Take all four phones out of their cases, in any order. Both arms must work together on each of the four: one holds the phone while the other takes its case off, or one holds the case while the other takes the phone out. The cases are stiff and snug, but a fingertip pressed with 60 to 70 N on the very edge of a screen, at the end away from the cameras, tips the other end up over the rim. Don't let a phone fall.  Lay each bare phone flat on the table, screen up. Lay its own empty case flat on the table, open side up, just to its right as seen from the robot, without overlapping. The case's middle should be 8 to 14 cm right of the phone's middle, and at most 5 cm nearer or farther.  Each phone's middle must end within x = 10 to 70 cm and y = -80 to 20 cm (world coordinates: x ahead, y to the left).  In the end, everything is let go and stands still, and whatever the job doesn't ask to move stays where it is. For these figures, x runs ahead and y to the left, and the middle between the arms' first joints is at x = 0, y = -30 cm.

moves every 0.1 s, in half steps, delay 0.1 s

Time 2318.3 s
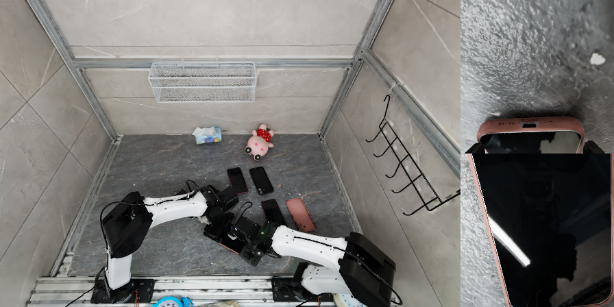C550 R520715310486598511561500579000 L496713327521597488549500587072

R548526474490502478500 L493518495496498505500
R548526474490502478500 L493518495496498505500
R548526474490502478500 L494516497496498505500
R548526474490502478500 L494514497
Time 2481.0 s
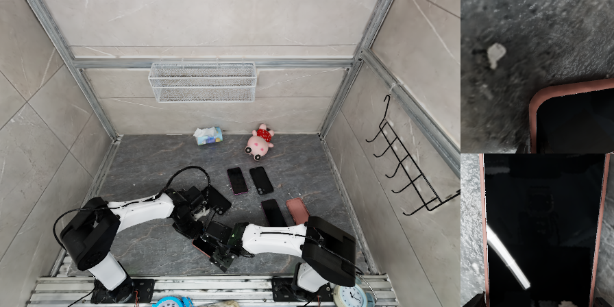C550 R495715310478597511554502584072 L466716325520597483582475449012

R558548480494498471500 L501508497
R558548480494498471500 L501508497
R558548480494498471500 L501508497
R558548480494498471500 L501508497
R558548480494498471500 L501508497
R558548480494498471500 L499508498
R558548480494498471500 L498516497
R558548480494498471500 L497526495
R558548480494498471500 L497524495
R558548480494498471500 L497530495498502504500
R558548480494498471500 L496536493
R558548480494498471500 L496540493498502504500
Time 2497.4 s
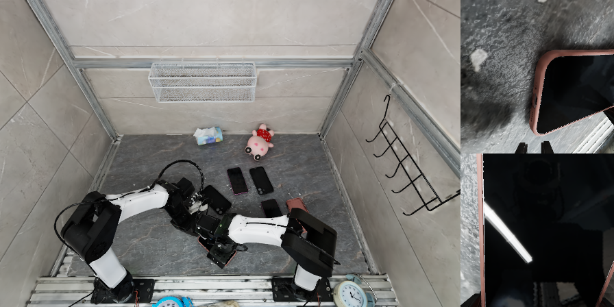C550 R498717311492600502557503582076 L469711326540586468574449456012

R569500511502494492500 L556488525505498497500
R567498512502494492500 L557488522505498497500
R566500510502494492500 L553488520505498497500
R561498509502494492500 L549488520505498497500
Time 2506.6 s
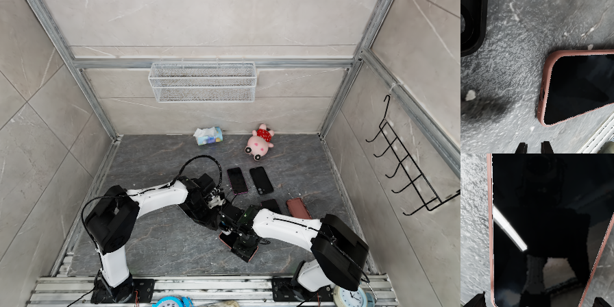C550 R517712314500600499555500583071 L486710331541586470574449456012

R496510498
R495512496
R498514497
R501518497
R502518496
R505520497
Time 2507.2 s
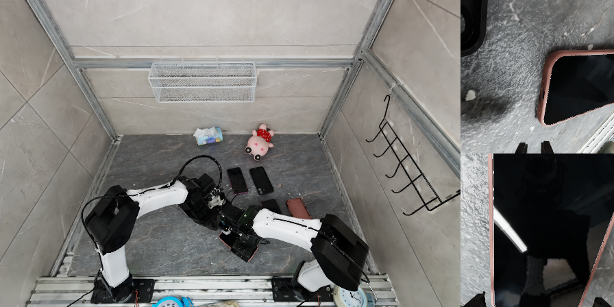C550 R517712315499600500555500583071 L486710331541586470574449456012

R506520494
R506520494
R505518493
R508518493
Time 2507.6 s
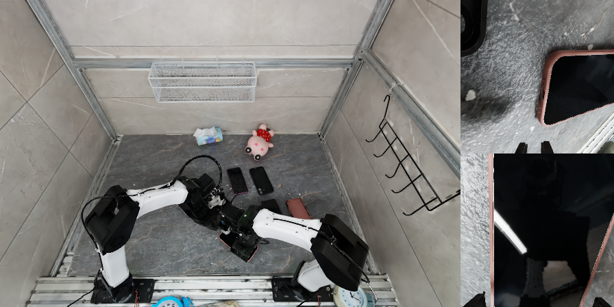C550 R516712315499600500555500583071 L486710331541586470574449456012

R508518493
R508518493
R508516493
R504510495
R502504499
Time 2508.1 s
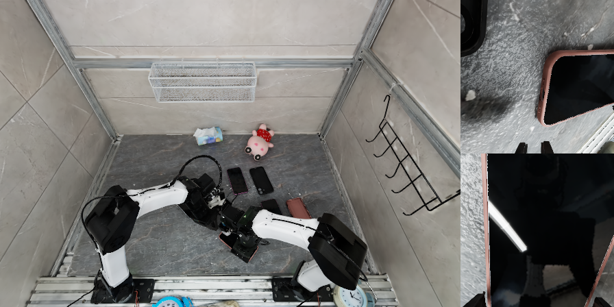C550 R517714314501600499555500583071 L486710331541586470574449456012

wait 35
R501500502
hold
hold
hold
hold
hold
hold
hold
hold
hold
hold
hold
hold
hold
hold
hold
hold
R500502500
R500506500
R500506500
R500506500
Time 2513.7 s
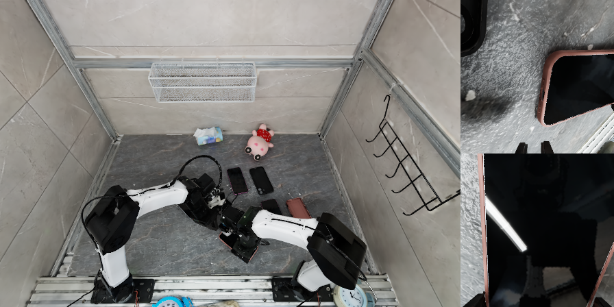C550 R518715314501600499555500583071 L486710331541586470574449456012

R500508500
R502512499500502500500
R503516498497502499500
R504520495
R504520495
R504520495
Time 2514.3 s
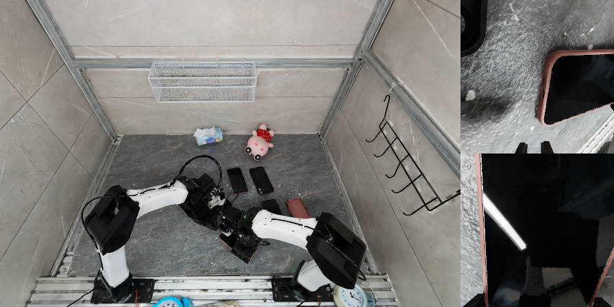C550 R518715314500600499555501583071 L486710331541586470574449456012

R505518497
R505518497
R504518495
R504518495
R504518495
R504518495
R509524495499500494500
R513528495498502492500
R515530494498502492500
R519534493498502489500
R524538493497502488500
R526540494499502487500
R524540493499502487500
R522538494500502488500
R521536497500502488500
R521534497500502488500
R521534497501500490500
R521534497500500488500
R521536497500502488500
R521536497500502488500
R523536496500502488500
R521534497501502490500
R517528497500500493500
R511520498501500495500
R509516499
R508514498500502496500
R503506501501500497500
R498500501502500499500
R498492501
R498486501
R498486501
R496488505
R496488505
R496488505
R495488503
R495488503
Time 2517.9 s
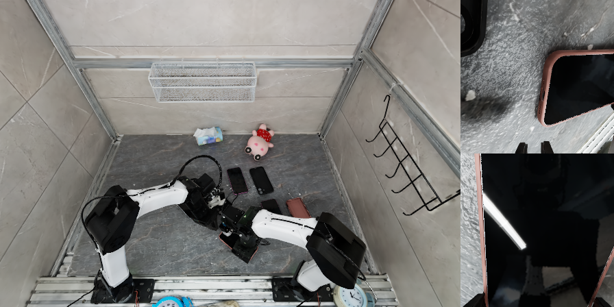C550 R518715314501600498555501583071 L486710331541586470574449456012

R495488503
R495492503
R497494502
R496496500
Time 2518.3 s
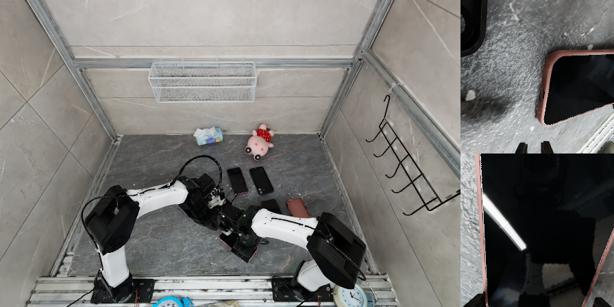C550 R518714315501600499555500583071 L486710331541586470574449456012

R496496500
hold
hold
hold
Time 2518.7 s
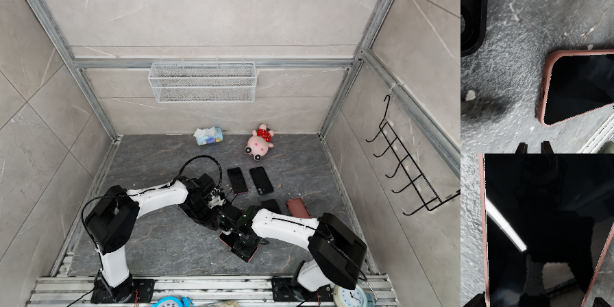C550 R517714315501600499556500583071 L486710331541586470574449456012

R502494499499512503500
R505488497499524503500
R504490495498522501500
R504494495498514501500
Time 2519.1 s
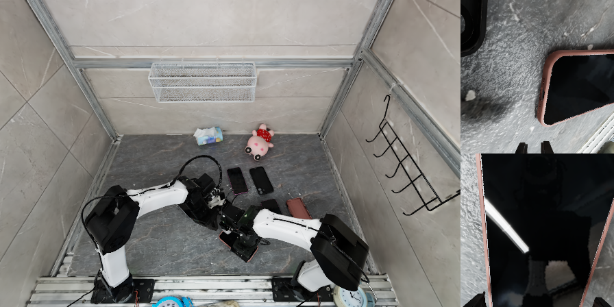C550 R517712315500600500560500580071 L486710331541586470574449456012

R503500498497508499500
hold
R500508496
R497512495
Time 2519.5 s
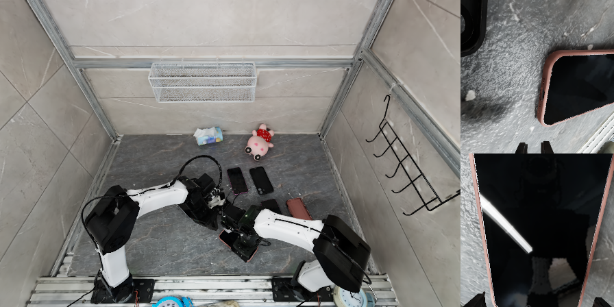C550 R518712314500600500563500577071 L486710331541586470574449456012

R497514495
R500516496
R502520496
R505520497
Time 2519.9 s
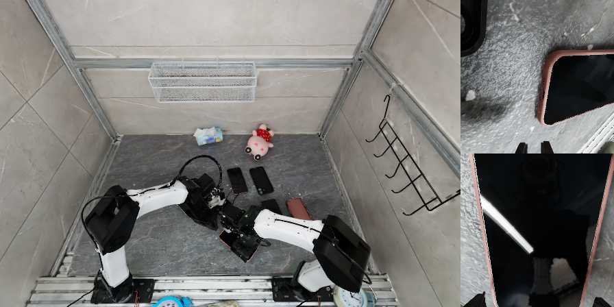C550 R517712314499600500564500577071 L486710331541586470574449456012

R507522496
R509520495
R508520493
R508520493
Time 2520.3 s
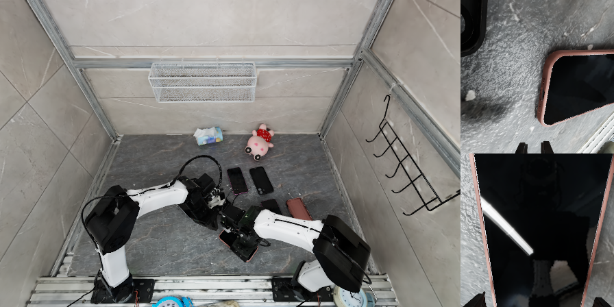C550 R517712314499600501564500577071 L486710331541586470574449456012

R508520493
R507516496
R503508498
hold
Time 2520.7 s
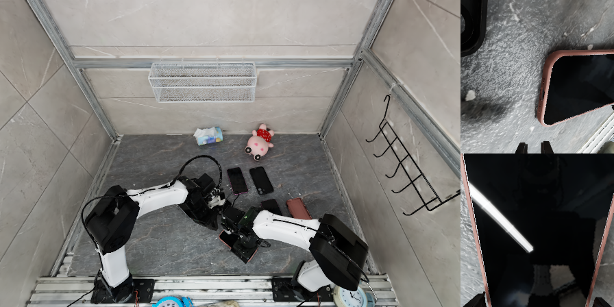C550 R518714314501600500564500577071 L486710331541586470574449456012

hold
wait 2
R502502499
R502506499
R500506500
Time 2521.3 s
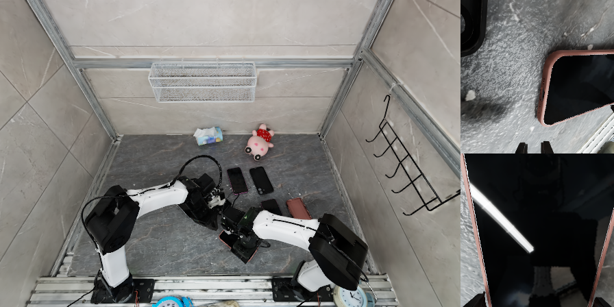C550 R518715314500600499564500577071 L486710331541586470574449456012

R500504500
R500506500
R502510499499500498500
R503516498
R505520497498500497500
R505520497
R505520497
R505520497
R505518497
R505518497
R505518497
R505518497
R505518497
R503516498
R503512498
R502510499
R500508500499500498500
R500504500
R498502501500500500500
R498494501
R498486501
R498486501
R497488502
R495488503
R495488503
R495488503
R495488503
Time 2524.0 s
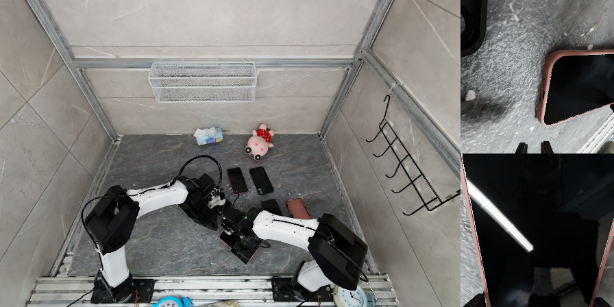C550 R518715313501600499564500577071 L486710331541586470574449456012

R495488503
R496490505
R497494502
R498496501
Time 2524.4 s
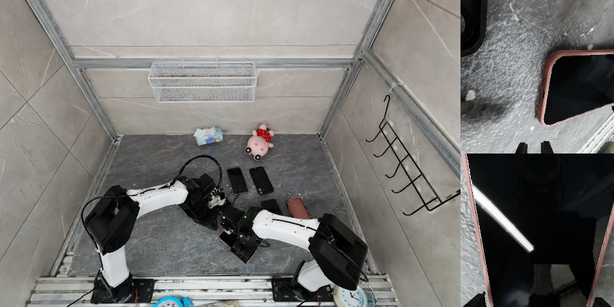C550 R518714314500600499564501577071 L486710331541586470574449456012

hold
hold
R497500499
R495500496
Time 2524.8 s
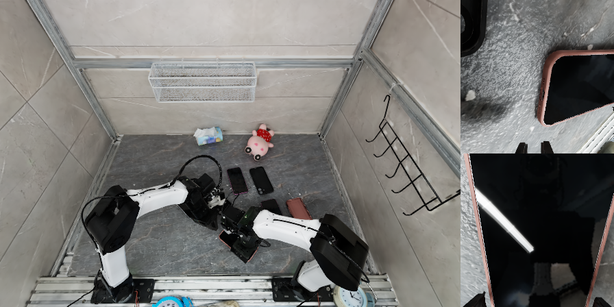C550 R518714314500600499564501577071 L486710331541586470574449456012

R496504498
R497506499
R498506501
R500508500
R500508500
R502508499
R502508499
R502508499
R502508499
R503508498
R503508498
R505506497
R503504498
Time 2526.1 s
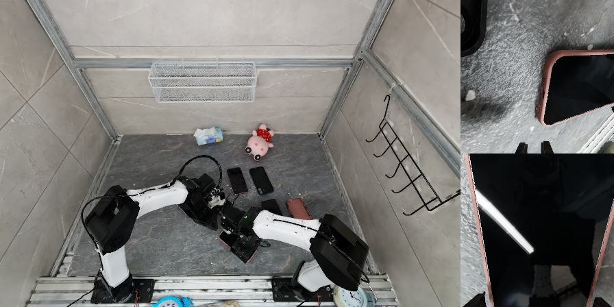C550 R517714314500600500564501577071 L486710331541586470574449456012

R503504498
R502502499
hold
hold
hold
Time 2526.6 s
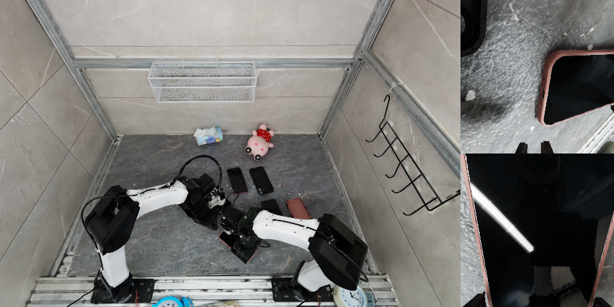C550 R518715314500600499564501577071 L486710331541586470574449456012

hold
hold
hold
hold
hold
hold
hold
hold
hold
hold
hold
hold
hold
hold
hold
hold
hold
hold
hold
R500500500
hold
hold
hold
hold
hold
hold
R501500502
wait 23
R501500502
hold
hold
hold
hold
R500502500
R500506500
R502506499
R502506499
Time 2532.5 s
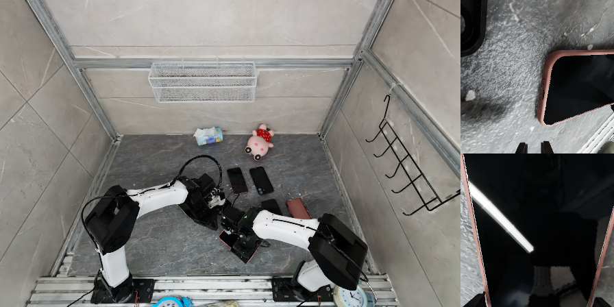C550 R518715314500600499564501577071 L486710331541586470574449456012

R503510498
R505514497498502497500
R508520493
R511522491497502495500
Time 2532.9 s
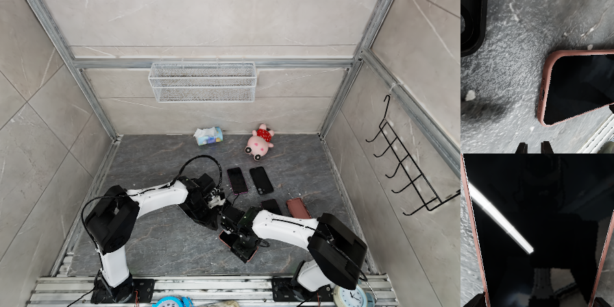C550 R517715314500600499564501577071 L486710331541586470574449456012

R511520491
R511520491
R511520491
R511520491
R511520491
R511520491
R511520491
R511520491
R515526489496502493500
R519530489498502492500
R521536488497502490500
R525540488496502489500
R527544487495502487500
R531548486496502486500
R531550486496502486500
R531546486496502486500
R528544488497502488500
R526542489497502488500
R528544488497502488500
R528544488497502488500
R528542488497502488500
R526542489497502488500
R526542489497502488500
R528544488497502488500
R528542488497502488500 L509502504500506500500
R528542488497502488500 L517504506499512498500
R528542488497502488500 L523506507499516498500
R528544488497502488500 L517508502497514499500
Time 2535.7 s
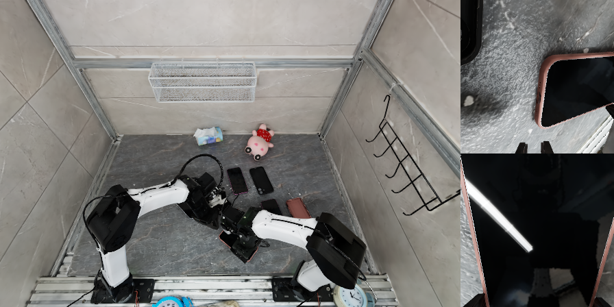C550 R517715314500600499564501577071 L487709332541586470572449454012

R528544488497502488500 L511510496495512499500
R526542489497502488500 L510508494495512499500
R526542489498502489500 L517508497494514497500
R526542489497502488500 L520508498494516497500
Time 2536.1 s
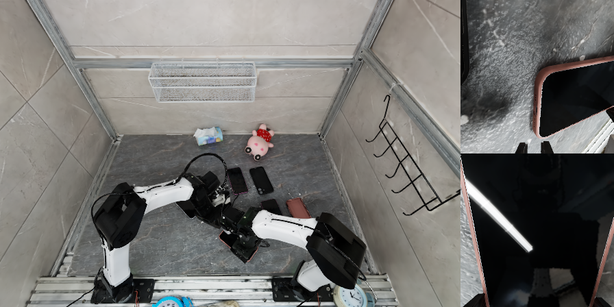C550 R517715314500600499564501577071 L489710333540586468570449450012

R528542488497502488500 L516508495494514497500
R526542489497502488500 L509506492495510499500
R528542488497502488500 L504504491495506499500
R528544488497502488500 L504504491495504499500
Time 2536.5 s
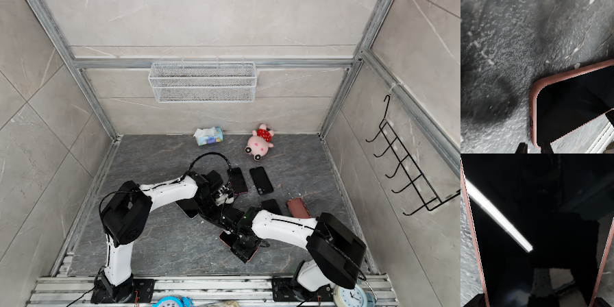C550 R517715314500600499564501577071 L491711334539585466566448447012

R528544488497502488500 L505504493495504499500
R528542488497502488500 L503504494495504499500
R528542488497502488500 L503504494
R528542488497502488500 L501502495
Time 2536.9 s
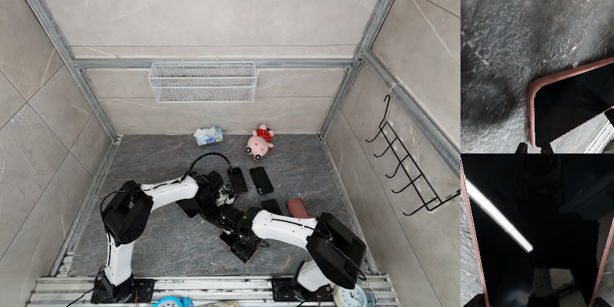C550 R517715314500600499564501577071 L492711333539584464565447446012

R528544488497502488500
R528542488497502488500
R528542488497502488500
R526542489497502488500
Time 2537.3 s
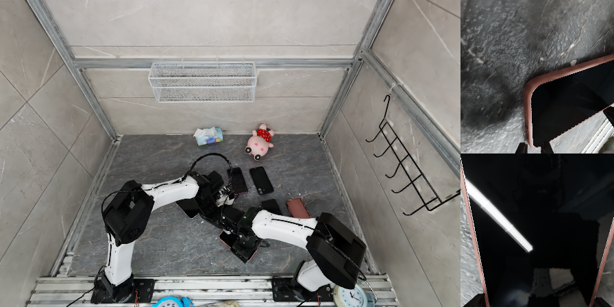C550 R517715314500600499564501577071 L492711333539584463565446447012

R528542488497502488500
R528542488497502488500 L500502500
R528542488497502488500 L500504500
R528544488497502488500 L500506500
R528544488497502488500 L500508500
R528544488497502488500 L498506501
R526542489497502488500 L498506501
R526542489497502488500 L498504501
R528542488497502488500
R528542488497502488500
R528542488497502488500
R528542488497502488500
R530544487497502488500
R528544488497502488500
R528542488497502488500
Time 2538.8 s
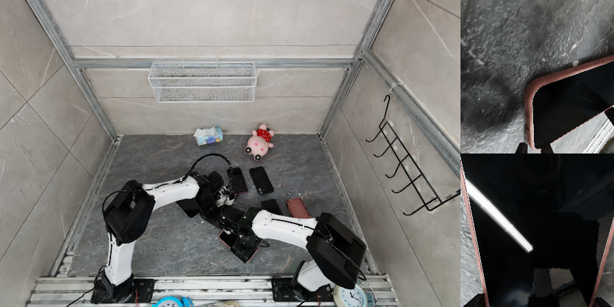C550 R517715314500600499564501577071 L492712333539584463565446447012

R526542489497502488500
R528542488497502488500 L499502498
R528542488497502488500 L498502497
R528542488497502488500 L498502497
R528542488497502488500 L496502498
R528544488497502488500
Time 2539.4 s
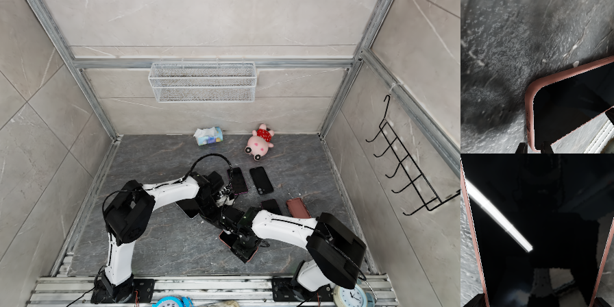C550 R517715314500600499564501577071 L492712333539584463565446447012

R528544488497502488500
R528544488497502488500
R526542489497502488500 L502502499
R526542489498502489500 L503504498
R526542489497502488500 L503506498
R528542488497502488500 L505508497
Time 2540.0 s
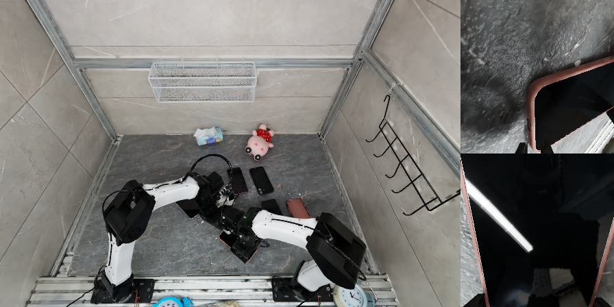C550 R517715314500600499564501577071 L492712333539584463565446447012

R526542489497502488500 L505508497
R528542488497502488500 L505506497
R528542488497502488500 L503504498
R528544488497502488500 L501504497
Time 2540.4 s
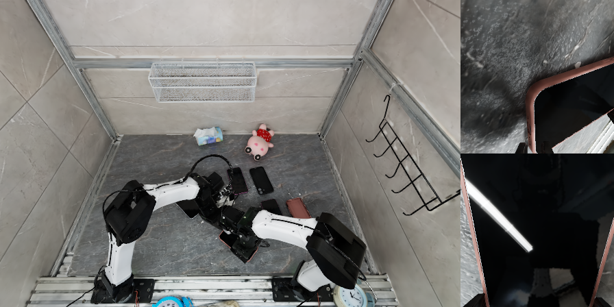C550 R517715314500600499564501577071 L492713333540584463564446446012

R528544488497502488500 L501504497
R528544488497502488500 L501504497
R526542489497502488500
R526542489497502488500
R528542488497502488500
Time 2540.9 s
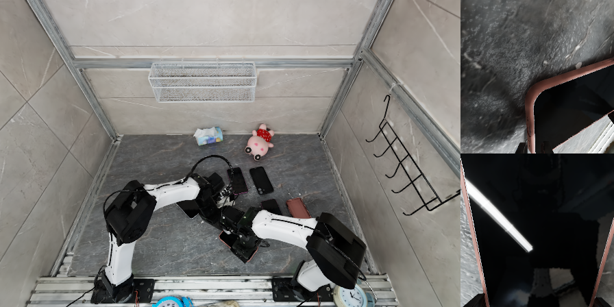C550 R517715314500600499564501577071 L492713332539584463565446447012

R528542488497502488500
R528542488497502488500 L502502499
R528542488497502488500 L503504498
R530544487497502488500 L503508498
R530544487497502488500 L502508496
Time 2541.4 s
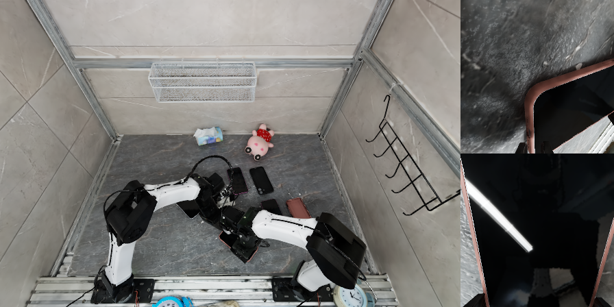C550 R517715314500600499564501577071 L492714332539584462565446447012

R528542488497502488500 L502506499
R526542489497502488500
R526542489497502488500
R528544488497502488500
